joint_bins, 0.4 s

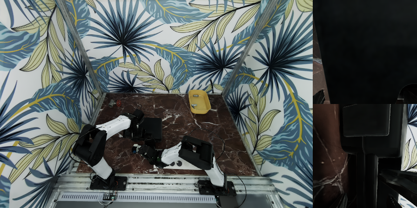R joints 72 122 58 25 48 -52, 261 102 32, 86 27 -44, 45 2 89, 48. L joints -25 92 59 -51 -3 -26, 268 188 56, 9 0 -100, 1 -100 0, 93. Camera -145 32 870, 66 2 -75, 4 -100 1

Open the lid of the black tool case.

128 127 126 131 127 127 103 128 128 128 128 128 128 226
